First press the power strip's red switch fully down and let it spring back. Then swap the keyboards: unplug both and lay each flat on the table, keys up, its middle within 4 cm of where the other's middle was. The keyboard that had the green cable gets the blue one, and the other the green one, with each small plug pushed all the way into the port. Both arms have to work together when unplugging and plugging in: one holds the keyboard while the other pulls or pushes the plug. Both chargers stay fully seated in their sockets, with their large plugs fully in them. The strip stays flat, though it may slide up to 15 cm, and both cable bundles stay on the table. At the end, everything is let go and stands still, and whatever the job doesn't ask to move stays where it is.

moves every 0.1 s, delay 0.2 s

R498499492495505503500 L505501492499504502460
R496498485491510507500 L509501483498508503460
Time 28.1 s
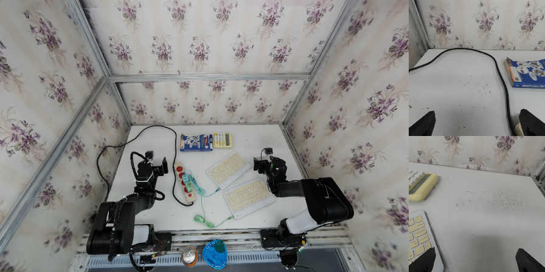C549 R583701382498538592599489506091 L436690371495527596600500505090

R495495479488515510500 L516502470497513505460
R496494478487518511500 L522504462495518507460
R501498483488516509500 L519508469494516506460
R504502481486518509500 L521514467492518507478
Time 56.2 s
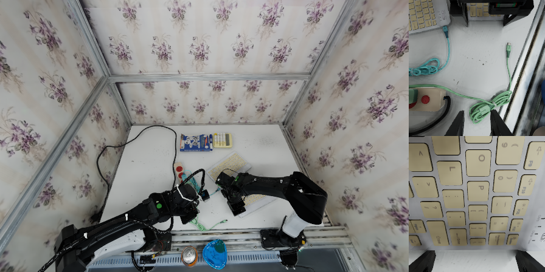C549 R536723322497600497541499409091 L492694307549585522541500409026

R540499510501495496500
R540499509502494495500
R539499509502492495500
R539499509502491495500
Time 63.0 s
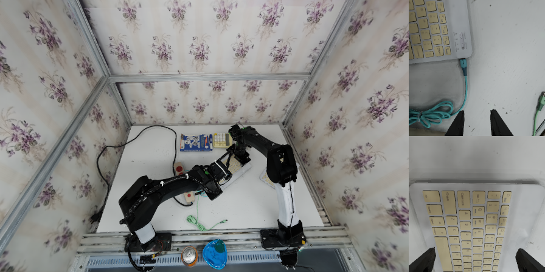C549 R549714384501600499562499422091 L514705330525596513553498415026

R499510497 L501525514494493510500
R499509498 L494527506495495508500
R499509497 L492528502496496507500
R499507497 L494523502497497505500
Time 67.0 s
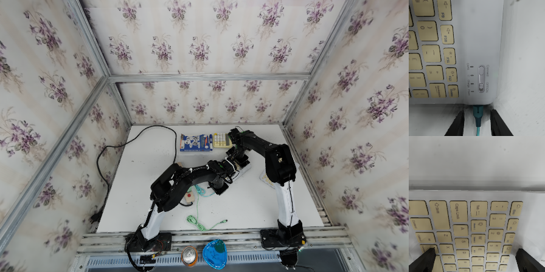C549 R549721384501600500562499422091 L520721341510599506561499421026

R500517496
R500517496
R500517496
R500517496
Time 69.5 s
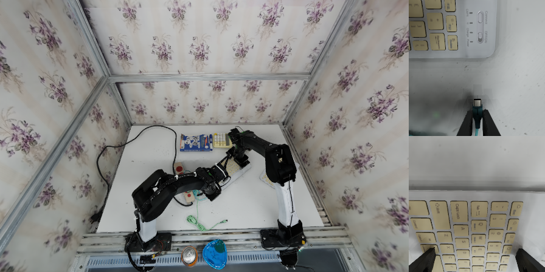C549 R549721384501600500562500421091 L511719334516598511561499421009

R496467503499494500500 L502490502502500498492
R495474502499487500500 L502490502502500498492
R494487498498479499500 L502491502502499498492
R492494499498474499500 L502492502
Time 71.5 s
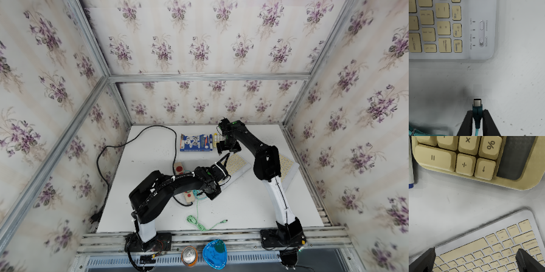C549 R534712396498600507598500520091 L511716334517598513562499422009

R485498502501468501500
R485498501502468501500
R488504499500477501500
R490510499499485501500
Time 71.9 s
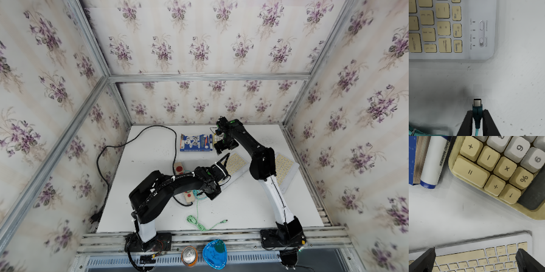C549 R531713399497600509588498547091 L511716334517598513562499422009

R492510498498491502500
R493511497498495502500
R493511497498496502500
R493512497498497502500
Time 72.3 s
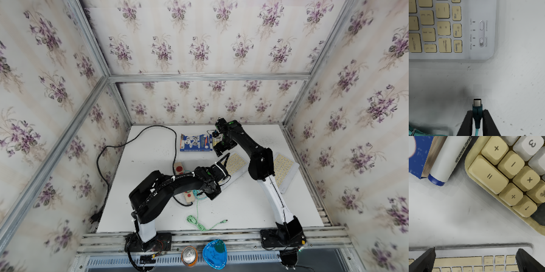C549 R530715399498600508581497559091 L511716334517598513562499422009

R493511497499498502500
R493512497498498502500
R493510496498498502500
R492505499500498503500
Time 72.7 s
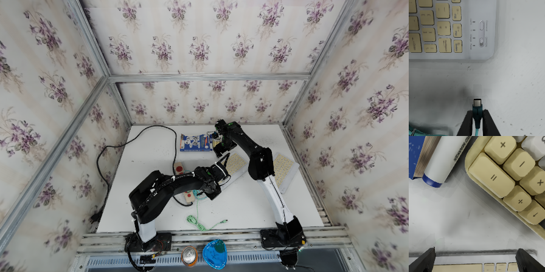C549 R530719399498600507580497560091 L511716334517598513562499422009

R492506498500498503500
R493505497499498503500
R492500498500498503500
R492498499500498503500
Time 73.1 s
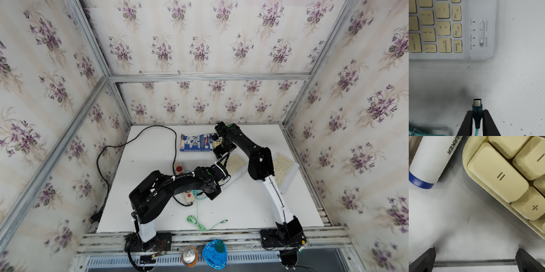C549 R530722399499600506580497560091 L511716334517598513562499422009

R492498499500499503500
R492498499500499503500
R492498499500499503500
R492498499500499503500
R493498499500499503500
R496499498
hold
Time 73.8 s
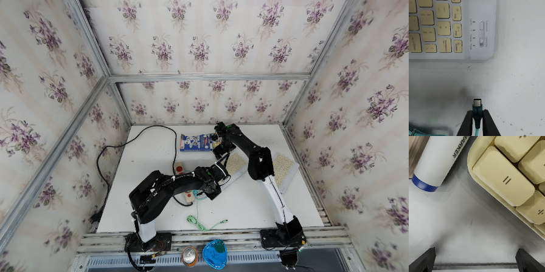C549 R529722398497600506580498560091 L511716334517598513562499422009

R502499499
R502498499
R502499499
R502499499
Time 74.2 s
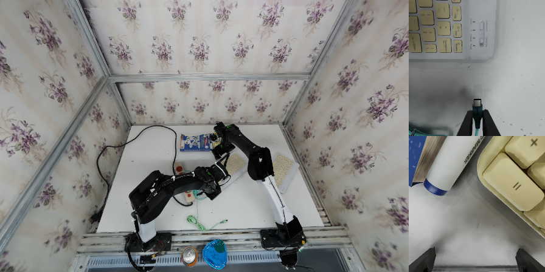C549 R528723398496600506579500561091 L511716334517598513562499422009

R502498499
R502499499
R502499499
R501499500
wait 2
R502500498
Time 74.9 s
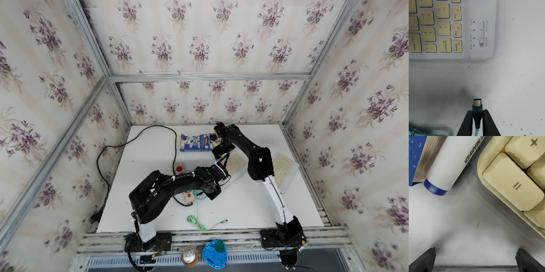C549 R528723398496600507579499561091 L511716334517598513562499422009

R504501496499499499500
R507502494498499498500
R509503492497500498500
R513503488496503497500
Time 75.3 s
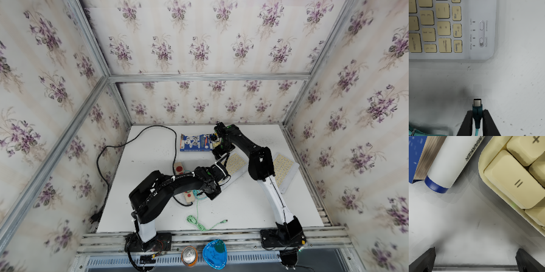C549 R528723398495600507579499561091 L511716334517598513562499422009

R515503485494506496500
R518503484494509495500
R521503484493511495500
R524503481492512495500
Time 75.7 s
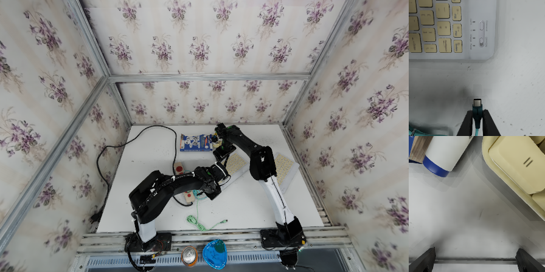C549 R530723395497600505579500561091 L511716334517598513562499422009

R525503479492513495500
R525503477492513494500
R523503476491513494500
R521503477493512494500
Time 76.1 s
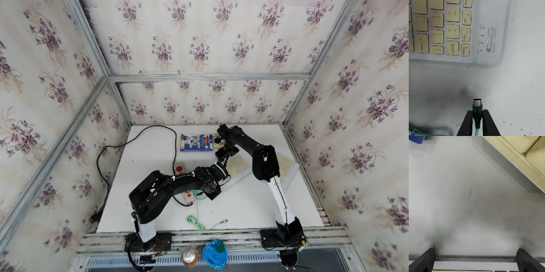C549 R534723391499600501584500555091 L511716334517598513562499422009

R522502476493511495500
R522503473494510495500
R521503475496509496500
R519503475497508497500
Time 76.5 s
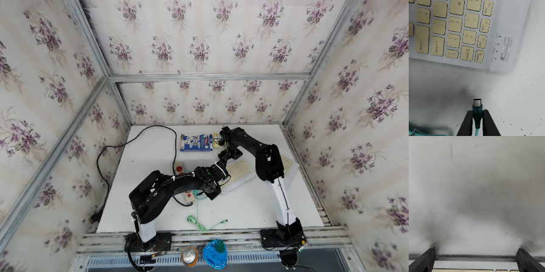C549 R539722385501600496588500548090 L511716334517598513562499422009

R517502476498507498500
R516502477498506498500
R516502476498505498500
R515502475499504498500
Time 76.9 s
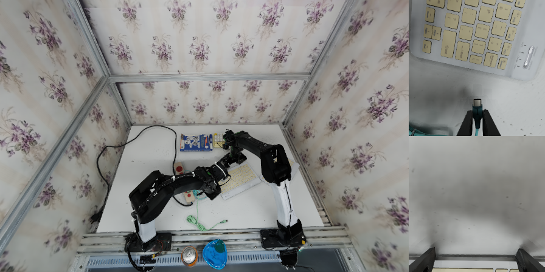C549 R543723378502600494590500543090 L511716334517598513562499422009

R515502474498503498500
R515502473498503498500
R515502474498504498500
R516502472499505498500
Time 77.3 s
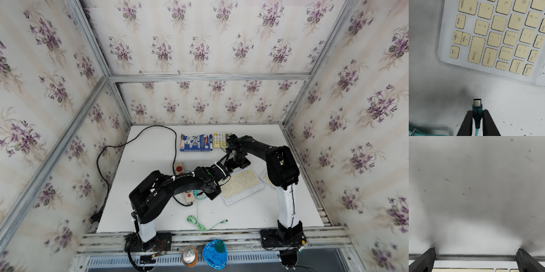C549 R547723370503600494591500541090 L511716334517598513562499422009

R516502471498505498500
R516502471498506498500
R515502474498506498500
R513502476498507499500
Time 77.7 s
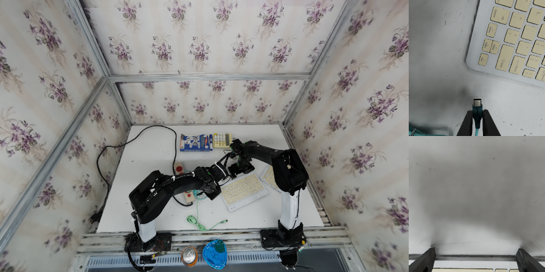C549 R551723362502600494592500539090 L511716334517598513562499422009

R512502478498506498500
R511502480498506498500
R511502480498506498500
R511502480498505498500
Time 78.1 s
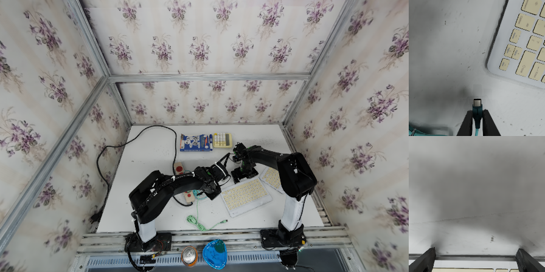C549 R554723355502600495593500536090 L511716334517598513562499422009

R511502479498505498500
R509501484497504498500
R507501489497503498500
R505501493497503498500
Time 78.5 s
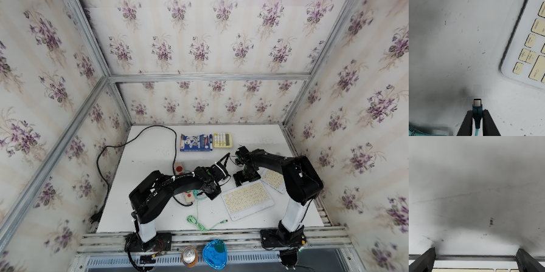C549 R557723351501600495594500533090 L511716334518598513562499422009

R504501493497503498500
R503499499497503498500
R501497504497503498500
R500489508498502498500
R498483513
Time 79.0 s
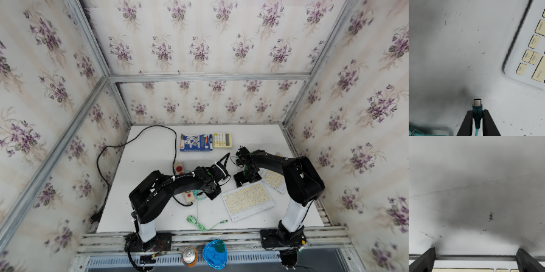C549 R557722350502600495595500532090 L511716334518598513562499422009

R497478513
R498475511
R510483506499499499500
R521489503500497499500
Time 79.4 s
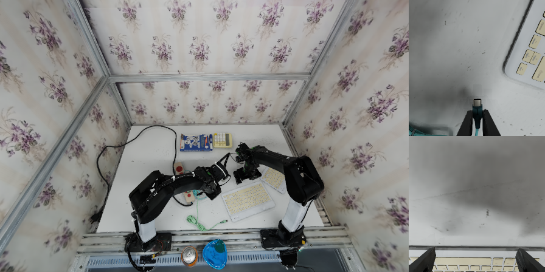C549 R556717352502600494595500531090 L511716334518598513562499422009

R534494502501494500500
R541494501503490500500
R539493503504488501500
R539494505505486501500
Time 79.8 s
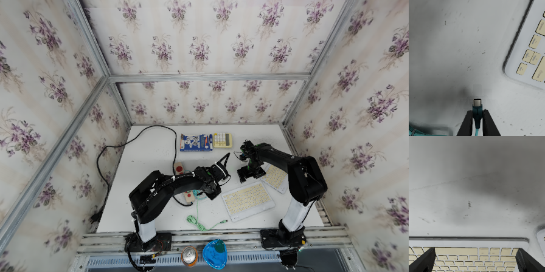C549 R563715352502600492595501531090 L511716334518598513562499422009

R539495507506485501500
R543496507506484500500
R532495507506486500500
R532495508506486500500
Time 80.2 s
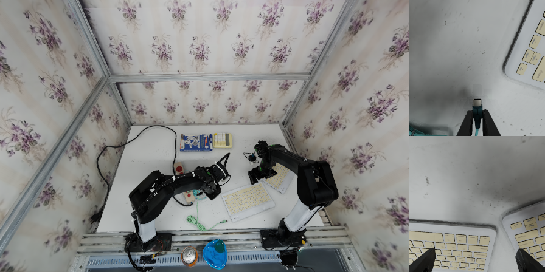C549 R577714351500600493592503539090 L511716334518598513562499422009

R536495507506486500500
R542496507506485500500
R534496507506487500500
R533496507506486500500
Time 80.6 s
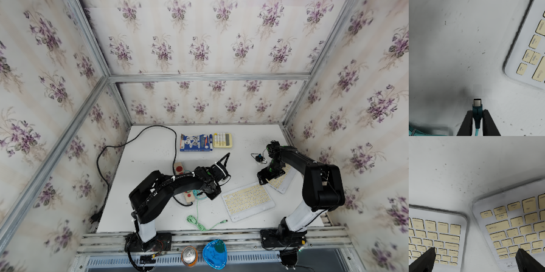C549 R588714351498600495588504547090 L511716334518598513562499422009

R535496506506485500500
R541495506506484500500
R534495506505487500500
R532495507506486500500
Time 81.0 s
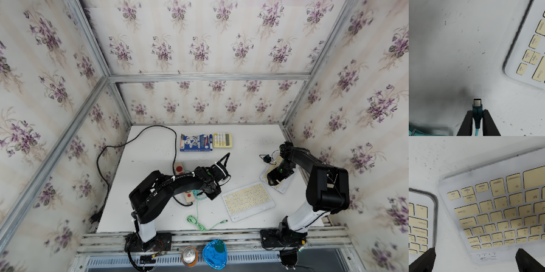C549 R600714351497600498584504554090 L511716334518598513562499422009

R535494509506485500500
R542494511507485501500
R535494512506487500500
R534497511505486501500
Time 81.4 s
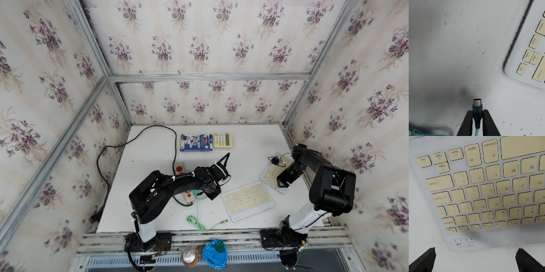C549 R609714349496600499579504561090 L511716334518598513562499422009

R535498509504485501500
R539498509504486501500
R535498507503488501500
R519506506502489501500
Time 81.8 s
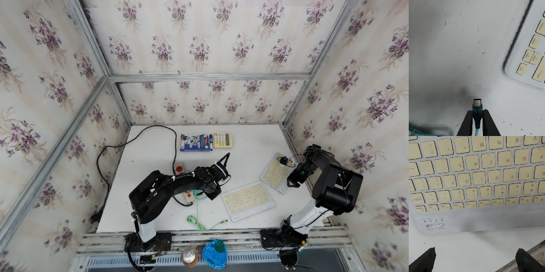C549 R623712351495600504573501569090 L511716334518598513562499422009

R507513505501492501500
R500512506501494501500
R500515505500496501500
R501516505
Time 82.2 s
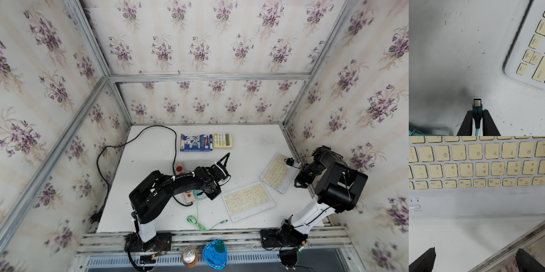C549 R630713351494600506568500573090 L511716334518598513562499422009

R501516505
R500515504
R501514505
R501513505
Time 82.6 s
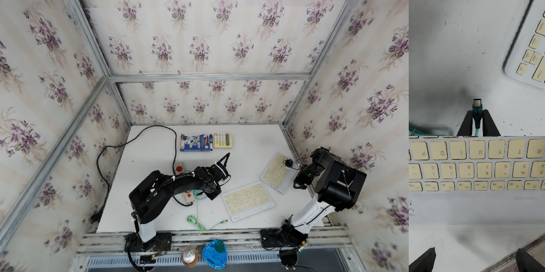C549 R630717351494600505567501574090 L511716334518598513562499422009

R501512505
R500512504
R500510504
R500510503
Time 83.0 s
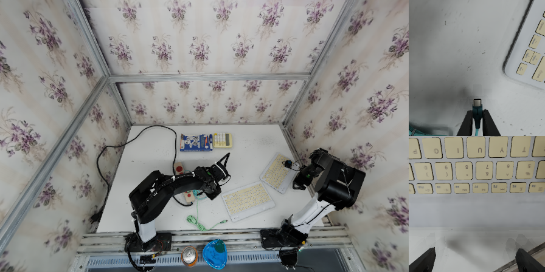C549 R630719351494600505567500574090 L511716334518598513562499422009

R500508503
R500507503
R500506503
R500506503
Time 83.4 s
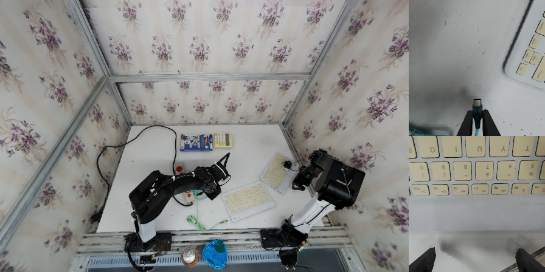C549 R630721351494600506567500574090 L511716334518598513562499422009

R500504503
R500501503
R500499503
R500499503
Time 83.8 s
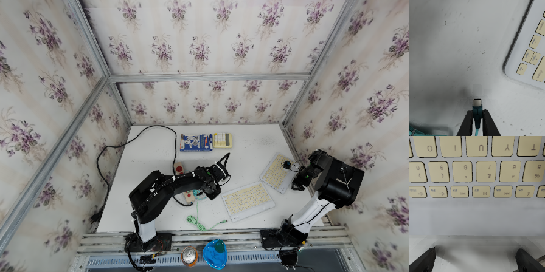C549 R630722351493600505566501575090 L511716334518598513562499422009

R500499503
R500499503
R501499503
R501499502
R501499502
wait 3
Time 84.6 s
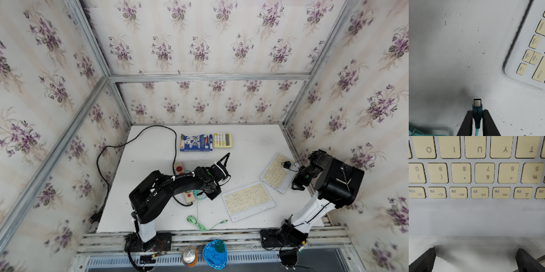C549 R630722352493600505566501575090 L511716334518598513562499422009

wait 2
R498500502
R495500503
R493500505
R493500505
R493500505
R494500505500503500500
R492500506500505500500
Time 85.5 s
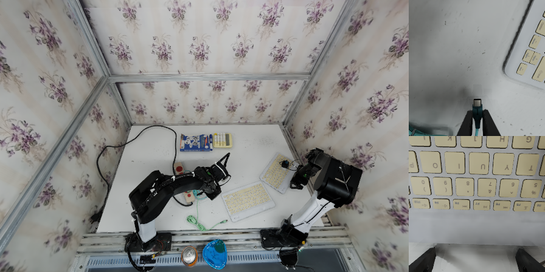C549 R628722353493600505564501577090 L511716334518598513562499422009

R490500507500508500500
R487500508500509500500
R485500508500510500500
R486500509500511500500
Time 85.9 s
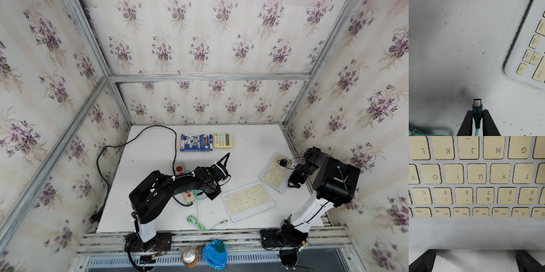C549 R625722355493600505566500575090 L511716334518598513562499422009

R487500509501511500500
R487500510501510500500
R488500510501509500500
R488500512501508500500
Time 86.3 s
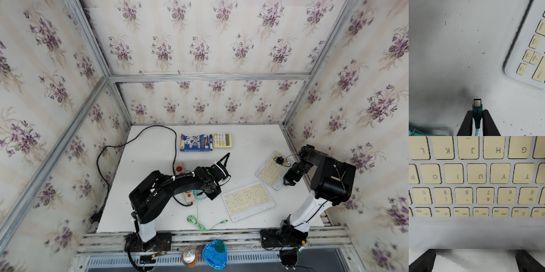C549 R621722358494600505571500571090 L511716334518598513562499422009

R489500513501507500500
R490500514501506500500
R490500514501504500500
R490500515501503500500
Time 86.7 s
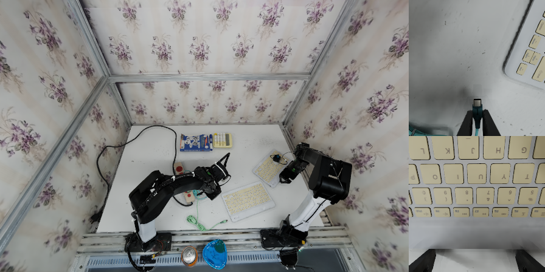C549 R617722361495600506574500567090 L511716334518598513562499422009

R490500515
R490501514500503501500
R490501513500503501500
R489500512500504501500
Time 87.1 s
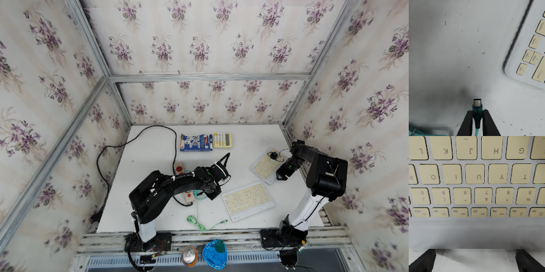C549 R614722365495600506574500567090 L511716334518598513562499422009

R488500512500504501500
R487500512500505501500
R488500512500505501500
R488500511500506500500
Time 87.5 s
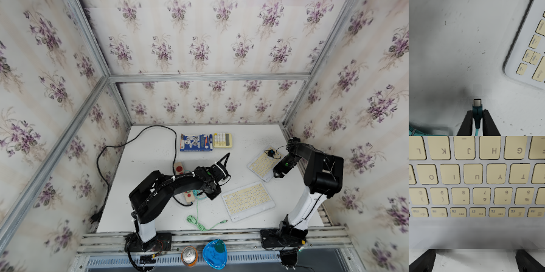C549 R611722369495600506575500566090 L511716334518598513562499422009

R488500511500506500500
R488501511500506500500
R488502512500506501500
R492504508500505501500
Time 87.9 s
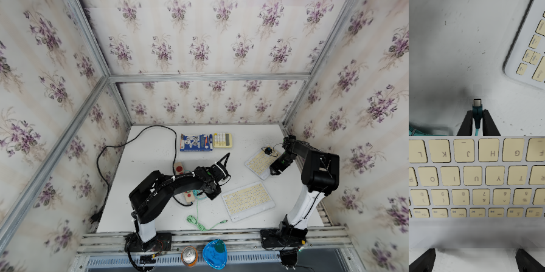C549 R607721373495600506577500564090 L511716334518598513562499422009

R495504505500504501500
R498504501500503501500
R498504501
R500503499
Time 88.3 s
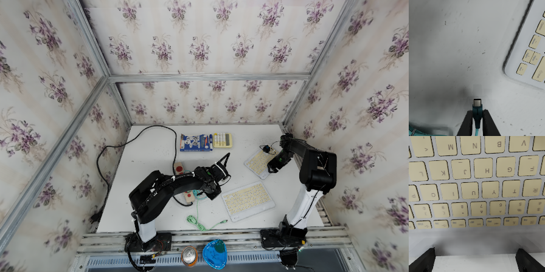C549 R605721375496600507578499562090 L511716334518598513562499422009

R501502497
R504495493
R506488490
R507479489
R505470488
R508471498501508500500
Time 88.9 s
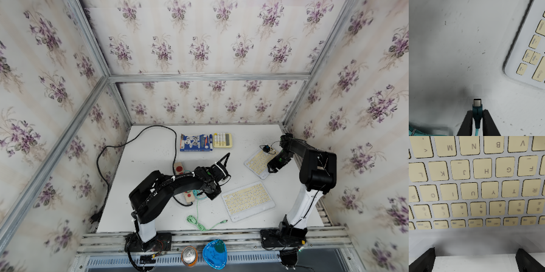C549 R605721375495600506579500561090 L511716334518598513562499422009

R511475510503516499500
R514482517503523499500
R515489518502528499500
R516496517500530500500
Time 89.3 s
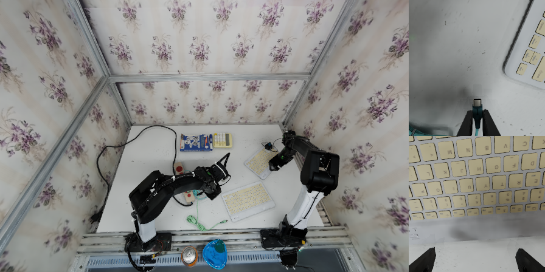C549 R606715376495600508583500556090 L511716334518598513562499422009

R516500516499532500500
R517500516499532499500
R519498517500533498500
R520497518500533498500
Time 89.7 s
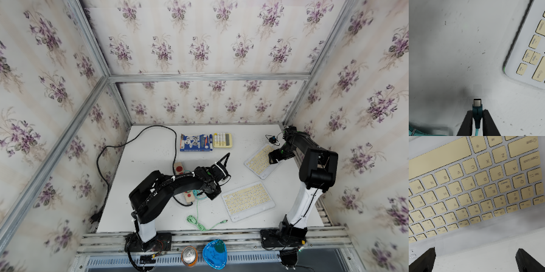C549 R608713383496599511593500537090 L511716334518598513562499422009

R520497518500533498500
R521498518500533497500
R521498517499533497500
R521498517499533497500
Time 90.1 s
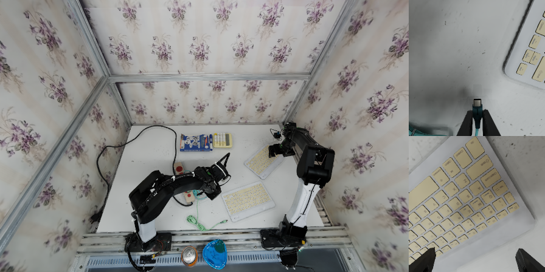C549 R611713392499599513600501506090 L511716334518598513562499422009

R521498517499533497500
R521498515499533497500
R521499515499533497500
R521499514499533497500
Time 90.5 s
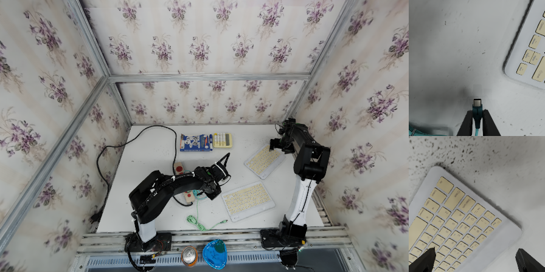C549 R615712401502599514597501477090 L511716334518598513562499422009

R521499514499533497500
R522499514499534497500
R522499513498534497500
R520499508499529497500
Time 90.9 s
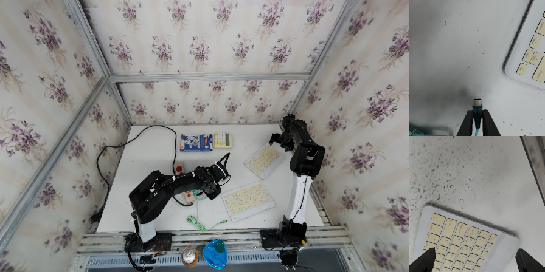C549 R618712409506599514587502450090 L511716334518598513562499422009

R518501501499525497500
R517500496499522497500
R518499501502520496500
R517506502501515496500
